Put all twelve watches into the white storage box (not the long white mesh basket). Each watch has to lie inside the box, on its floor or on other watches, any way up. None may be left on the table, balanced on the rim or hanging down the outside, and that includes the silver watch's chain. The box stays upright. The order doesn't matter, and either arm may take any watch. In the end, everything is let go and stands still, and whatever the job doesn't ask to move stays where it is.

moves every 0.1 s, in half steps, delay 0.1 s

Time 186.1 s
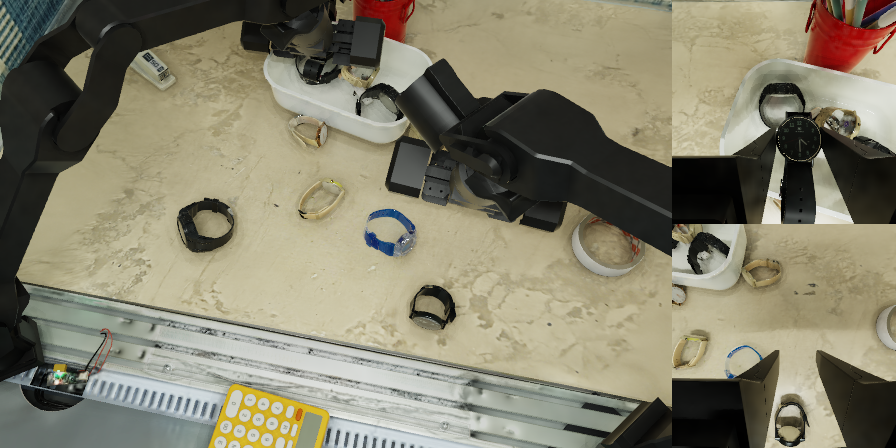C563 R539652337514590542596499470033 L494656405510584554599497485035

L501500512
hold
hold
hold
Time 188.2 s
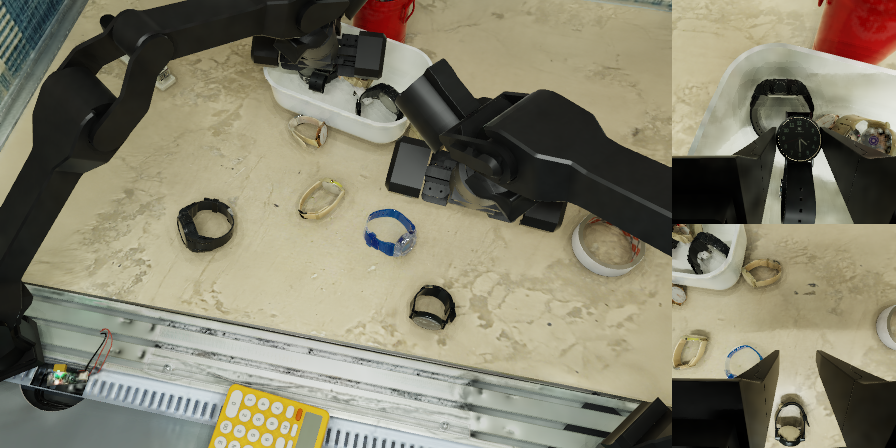C563 R539652337514590542596499470033 L495668408508585552599499487035

hold
hold
hold
R484506493500494500540 L500500500500500500517
R468514485500490500540 L500500500500500500517
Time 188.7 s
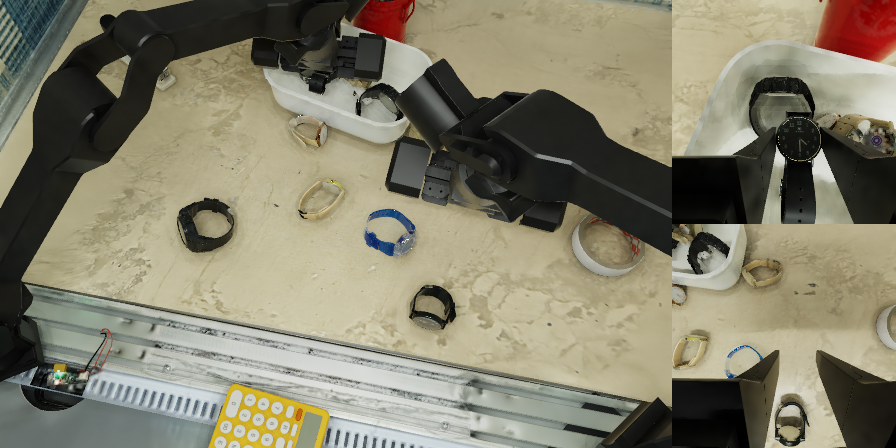C563 R539652337513590542596499471040 L495668408508585552599499487035

R442520472500480500539 L500500500500500500516
R426524466500476500517
R425528468500476500505 L491474479
R432534475500478500500 L482450459500504500500
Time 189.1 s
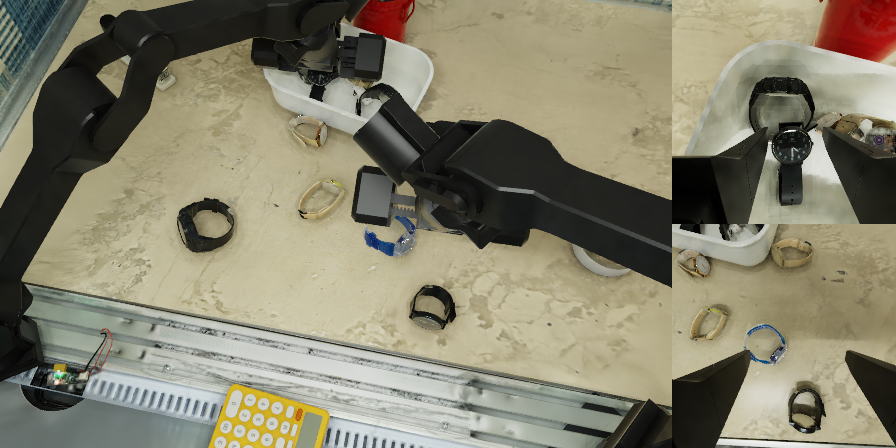C563 R527656331507590544599500485086 L494668407507585552599499488050

R455532490500486500500 L460444423499512502500
R471528499500492500500 L439450395497520503500
R488516503 L427470379495528503500
R496508501 L424480378493534504500
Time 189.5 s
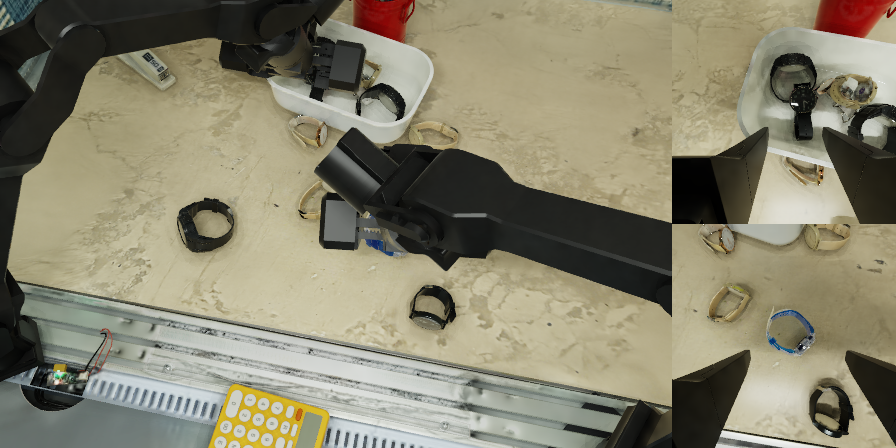C563 R519662330503590544600500493086 L485657391512586550598500478050

L420494377493538504500
L422498375495538503500
L422506376495540503500
L422512375495542503500
